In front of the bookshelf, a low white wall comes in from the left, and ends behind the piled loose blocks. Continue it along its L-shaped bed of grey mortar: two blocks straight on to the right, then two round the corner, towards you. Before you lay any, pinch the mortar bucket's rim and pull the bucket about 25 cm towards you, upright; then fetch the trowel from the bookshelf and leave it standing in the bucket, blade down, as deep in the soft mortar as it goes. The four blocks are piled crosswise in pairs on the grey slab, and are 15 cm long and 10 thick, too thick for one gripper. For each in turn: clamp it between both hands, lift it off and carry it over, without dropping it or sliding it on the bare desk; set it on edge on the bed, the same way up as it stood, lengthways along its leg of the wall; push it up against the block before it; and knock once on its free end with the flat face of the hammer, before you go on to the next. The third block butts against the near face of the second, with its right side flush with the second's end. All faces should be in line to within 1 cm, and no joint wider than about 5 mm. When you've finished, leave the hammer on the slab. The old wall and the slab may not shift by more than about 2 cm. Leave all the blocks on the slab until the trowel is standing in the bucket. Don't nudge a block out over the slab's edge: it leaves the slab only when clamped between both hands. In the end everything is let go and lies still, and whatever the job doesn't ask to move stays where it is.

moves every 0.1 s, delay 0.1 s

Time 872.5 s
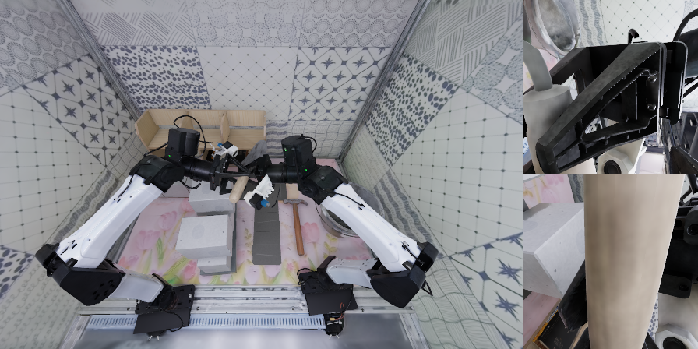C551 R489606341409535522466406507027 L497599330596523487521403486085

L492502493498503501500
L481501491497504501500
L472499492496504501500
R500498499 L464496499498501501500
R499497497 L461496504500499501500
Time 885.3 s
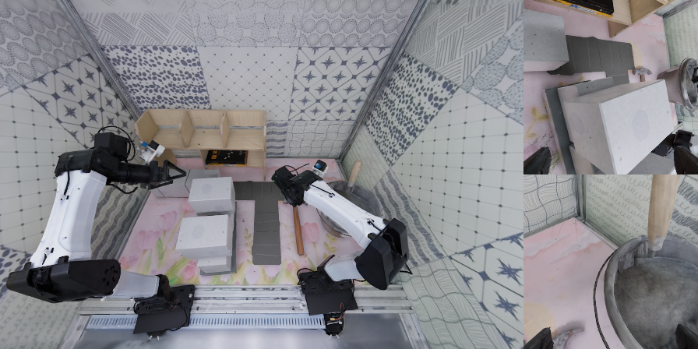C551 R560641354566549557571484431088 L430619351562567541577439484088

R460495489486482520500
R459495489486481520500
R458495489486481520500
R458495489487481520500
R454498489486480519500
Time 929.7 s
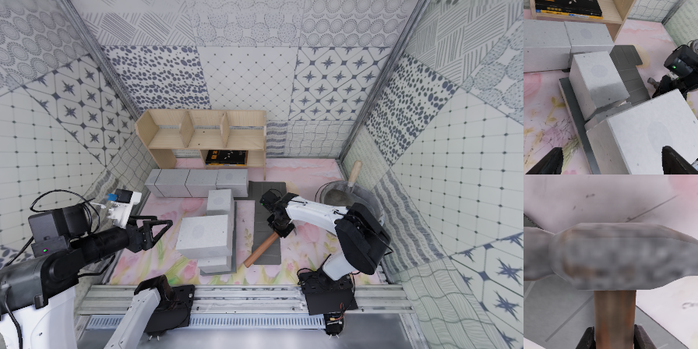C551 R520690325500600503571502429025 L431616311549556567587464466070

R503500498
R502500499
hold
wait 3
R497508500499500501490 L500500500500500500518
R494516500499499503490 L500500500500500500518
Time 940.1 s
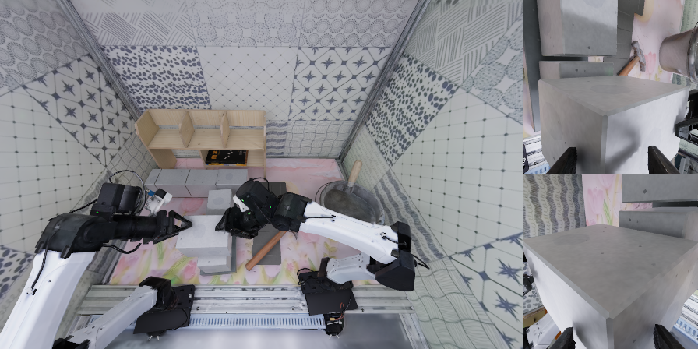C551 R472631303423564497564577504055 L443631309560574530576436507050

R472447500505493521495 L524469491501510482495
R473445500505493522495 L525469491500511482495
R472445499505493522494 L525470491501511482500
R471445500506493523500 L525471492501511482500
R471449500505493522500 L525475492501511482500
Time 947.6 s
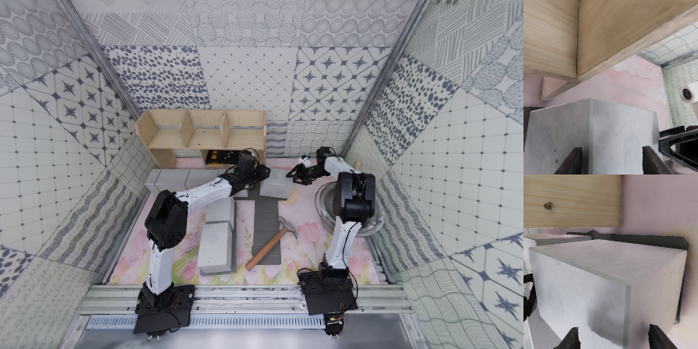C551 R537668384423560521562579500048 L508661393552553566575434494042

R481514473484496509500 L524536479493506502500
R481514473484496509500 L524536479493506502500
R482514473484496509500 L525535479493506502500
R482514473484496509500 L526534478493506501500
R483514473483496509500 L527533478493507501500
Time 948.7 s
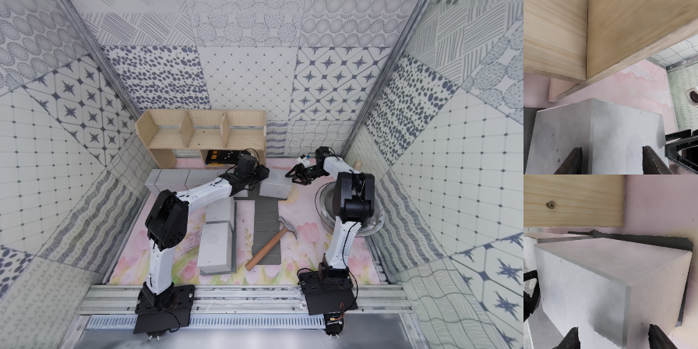C551 R536668384423560521562579501048 L506663394550554567576435496042

R484514473483496508500 L529531477493508500500
R483514473483497508500 L525530479494507500500
R483514473483497508500 L521529481495506500500
R482514472483497508500 L517529483496505500500
R482514472483496508500 L514528485497504500500
R483514472483497508500 L512524487498503500500
R485515472482498507500 L513518489499503499500
R488515472482498507500 L514513490501503499500
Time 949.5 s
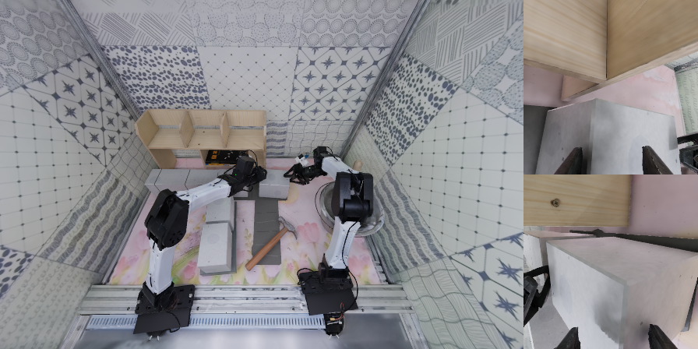C551 R534668385422559520561579503048 L503666394548556567577436499042

R489515472482498507500 L513510491501502499500
R489515471482498507500 L512508492502502499500
R488515471482498507500 L510508494502501499500
R488515471482498506500 L507508495
R488515471482498506500 L505507496503500499500
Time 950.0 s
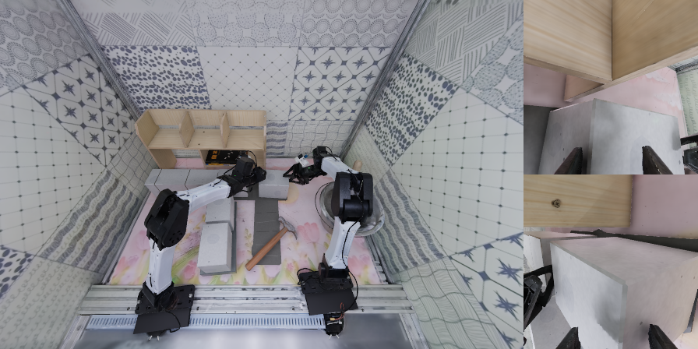C551 R533668385422559520561579502048 L502667394548556568577436499042

R488515471482498506500 L505507496
R488515471482498506500 L505507495
R488515471483498506500 L505506495
R488515471483497506500 L505506495
R488515471483497506500 L505506494
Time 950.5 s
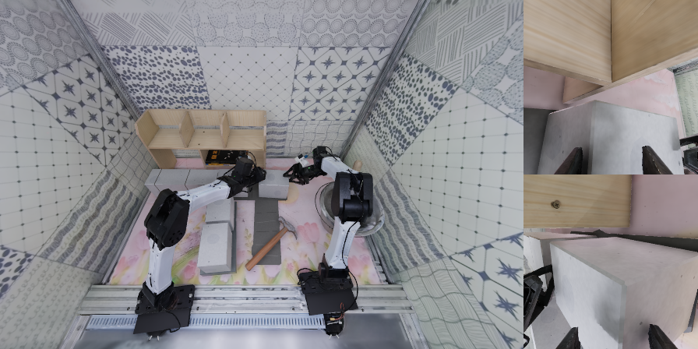C551 R533668385422559520561579501048 L502667395548554569576435498042

R488515471483497506500 L506506494
R488515471483497506500 L505507494
R488515471483497506500 L505507494
R488515471483497506500 L505506494
R491511473484498505513 L500502497501498502507
R495506476485499504513 L494497500501496503507
R500502478486500503508 L488493502501494504500
R506498481487502502500 L481489505501492506500
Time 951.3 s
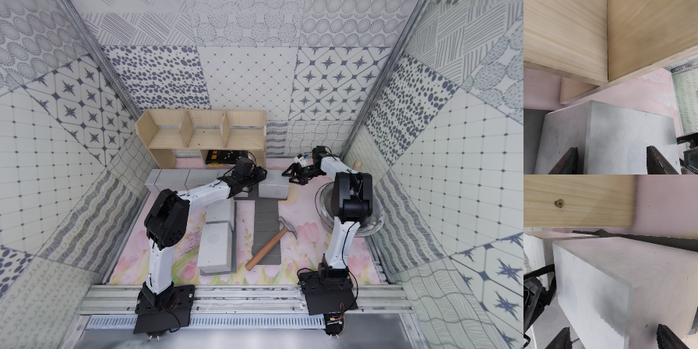C551 R532667385421559520560580502060 L503667395549554568576435497048

R513486483490502501500 L480477496500494505500
R519476484492501501500 L479466487500495503500
R520475483492501501500 L479466485501496503500
R519480480491500501500 L480474487500496503500
R511495475488499502500 L482497491498495505500
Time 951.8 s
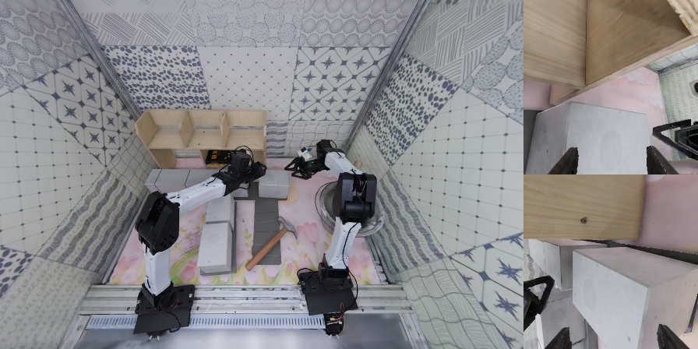C551 R536658388422558525561579507061 L502654393553550569573432493048

R505505472485499502500 L483517493495494508500
R503509472485499502500 L483524495495493508500
R503509474485500502500 L483522497495493508500
R503508475486500502500 L483519497496493508500
R503508475486500502500 L484517498497493507500
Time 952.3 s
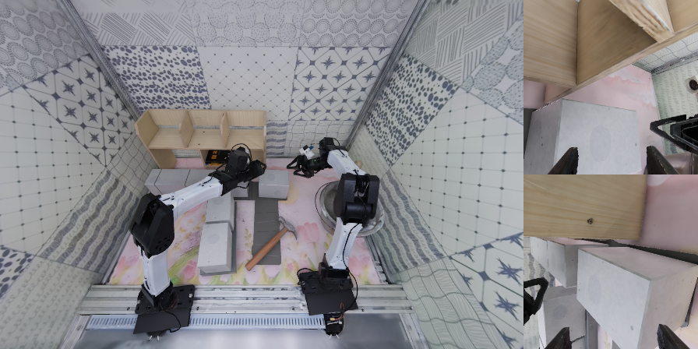C551 R537656388422558525561578508061 L502652391554550568573432493048

R506513476490496501495 L476513492495496507522
R508516478495491499495 L470506487494500505522
R509520481501485497500 L465495482493504503512
R509524483505481495500 L463488480493507501500
R510526487507480494500 L462489478492508501500
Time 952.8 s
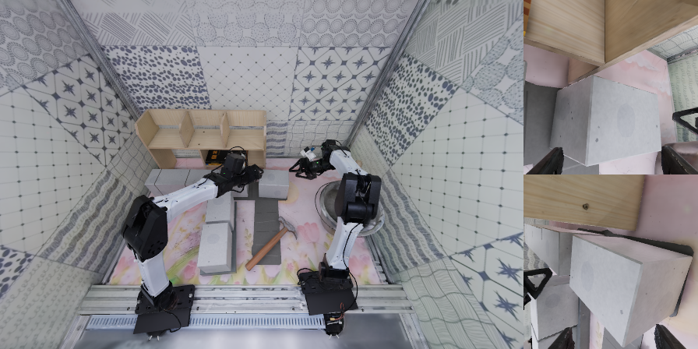C551 R540658384422559521563576517057 L495656385552558562576435497070

R511527488508479494500 L464494474491510501500
R512526489509479493500 L465497471490511502500
R513526490509480493500 L465498471490511502500
R512527489509480492500 L464496471490511501500
R511527488508480492500 L464495470490511500500
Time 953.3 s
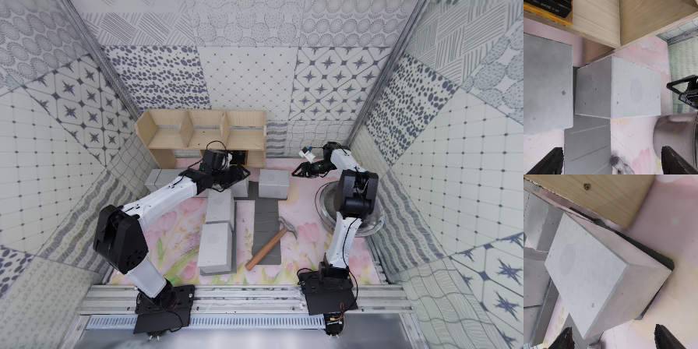C551 R545664384423562515561564547057 L481652377559564550575434496070

R510527488508479492500 L463498469490512500500
R510527488508479492500 L464500467490512500500
R509528489508480492500 L465498468491512499500
R508529489508480492500 L466494468492512499500
R504530489508480492500 L465493469492512499500
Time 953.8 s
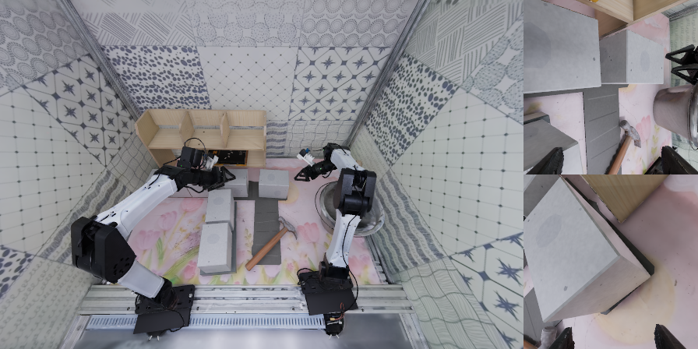C551 R549670384426566512551544574057 L467649368565567537573432495070

R499531489508480492500 L465493468492512499500
R495530490508480492500 L466497470491513498500
R492529489508480492500 L467502471490513497500
R488528487508479492500 L469505469491513496500
R487527486508479492500 L470509468490513496500
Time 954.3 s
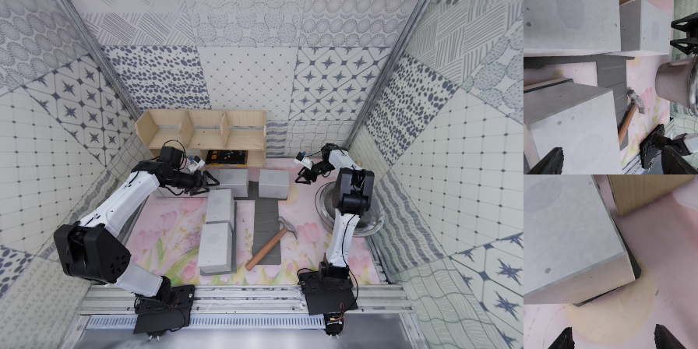C551 R550675386431571512535519591057 L452648359569568523571430493070

R488526487508480492500 L471513466489513495500
R490525487508482493500 L472513467489513495500
R493521487504486494500 L481509474492511496500
R493520487502489495500 L483508483493507496500
R492518488501490495500 L483506491494503496500
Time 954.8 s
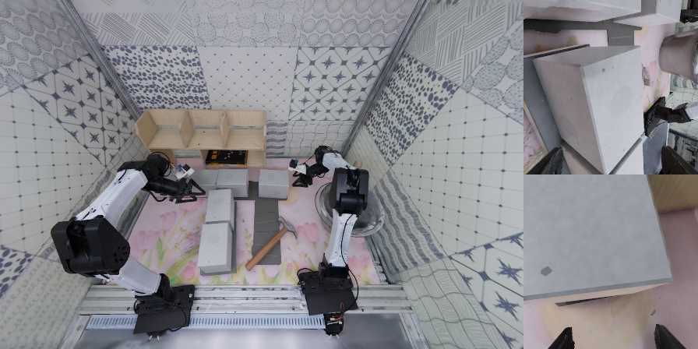C551 R547681387434574511515499599057 L441652350573567509568427491070

R492518485498492496500 L484506496494500497500
R492520483495495497500 L489504498495500498500
R493522482492497498500 L497502497496501498500
R494523482490499498500 L499501498496501498500
R495520483490499498500 L499501498495500498500
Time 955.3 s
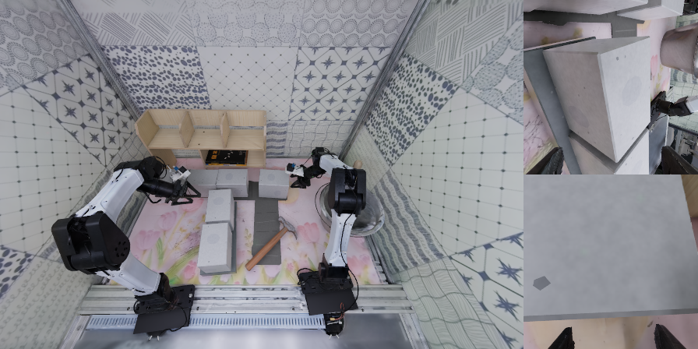C551 R545685388435575512507491599057 L437653348574567507567426492070

R493518482489500499500 L499501499495500498500
R492518481488500499500 L499502499495500498500
R490516481488500499500 L499502499496500498500
R489513481488500499500 L499501498497499498500
R490513481488501499500
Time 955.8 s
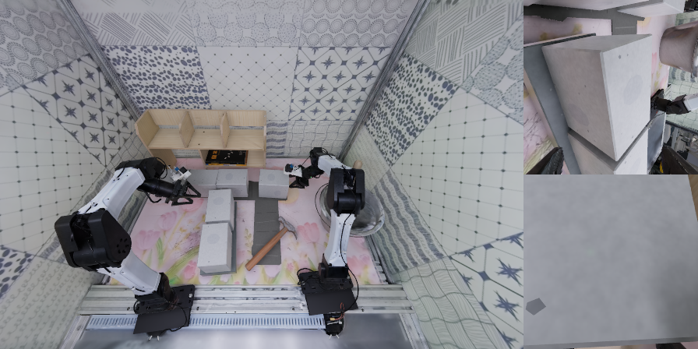C551 R543685388435575512505489599057 L437654348575566504566425494070

R494513482488502499500
R496513482488502499500
R496513481488502499500
R496512481488501499500
R496512481488501499500
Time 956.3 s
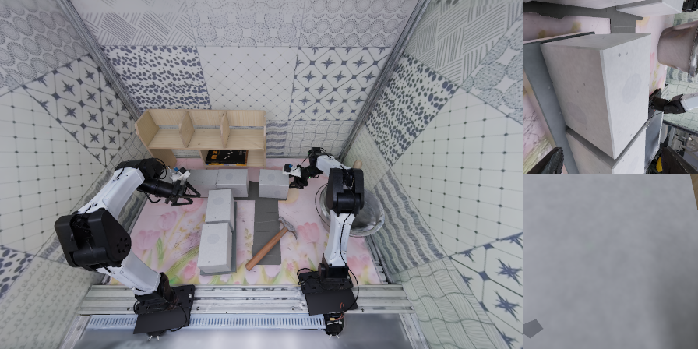C551 R542686388435575512506489599057 L437654348576565504565424495070

R496510483489501499500
R496510484490501500500
R497508487492500500500
R497506491494500501500
R497504495497499501500
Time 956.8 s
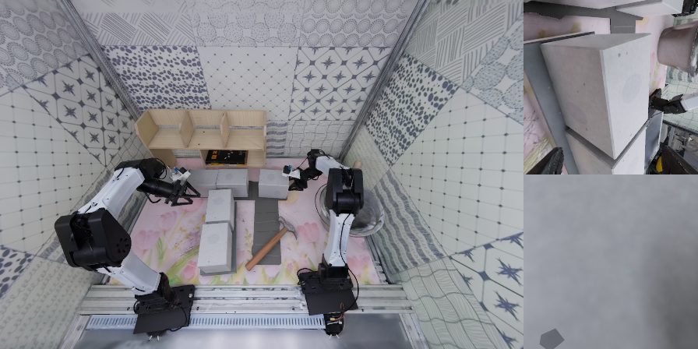C551 R542687384436577507507497600056 L437654348576565504565424495070

R497503498
R498502500
R498501501
R498499503
R498498503
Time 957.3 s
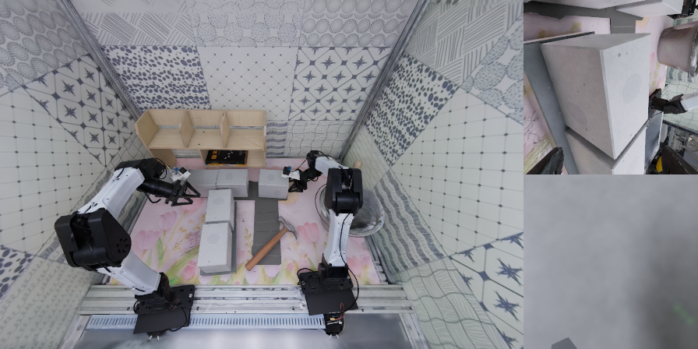C551 R542688383437577504507500600056 L437654348576565504565424495070

R498498503
R499498503
R498498503
R498498503
R494492506503499505500
R490486509505499508500
R484483509506498510500
R479480510507498511500
R477481510507497510500
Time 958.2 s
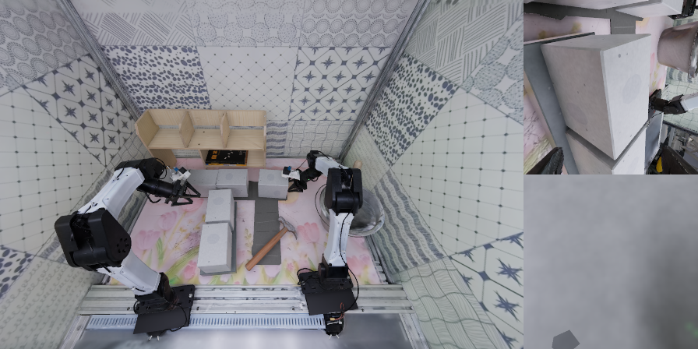C551 R541688383435576504506500600056 L437654348576565504565424495070

R476481510507496509500
R474483509506496507500
R473484508506496506500
R473485507505496505500
R473486506504496504500
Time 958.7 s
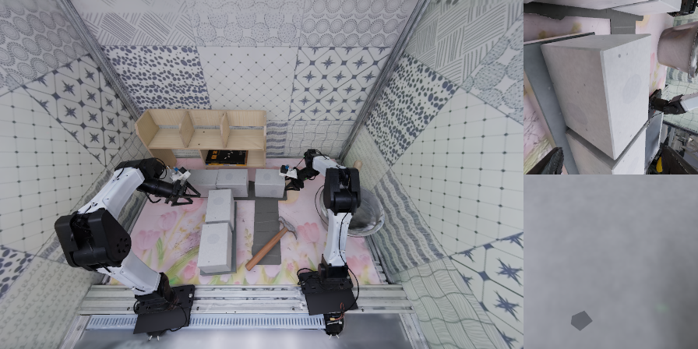C551 R536687385432573505503497600056 L437654348576565504565424495070

R474487505503496503500
R474488504503496503500
R475489503502497502500
R476491502501497502500
R477492502501497501500
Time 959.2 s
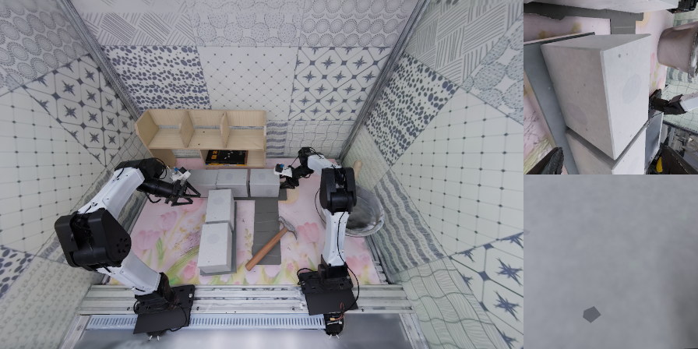C551 R529685386431572503499495600056 L437654348576565504565424495070

R478492502
R480492501
R480492500501498502500
R478490498501498504500
R473488496501497506500
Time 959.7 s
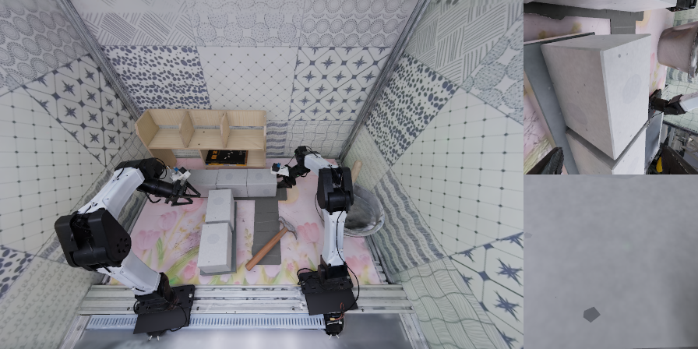C551 R526685387431572502498495600056 L437654348576565504565424495070

R470489494500496507500
R468489492499495507500
R467489491499495507500
R465489490499495508500
R463489488498494508500
R461490486498494509500
R459490485497494509500
R458491483497493509500
R458491483497493509500
R458491484497493509500
R458491484497493509500
R458491484497493509500
R458491484497493509500
R458491483497493509500
R458491484497493509500
R458491484497493509500
R464492482495495507500
R470494480493497505500
R475495478492499504500
R480497477491501502500
R480497475491501502500
R480497474491500502500
R480497471490499502500
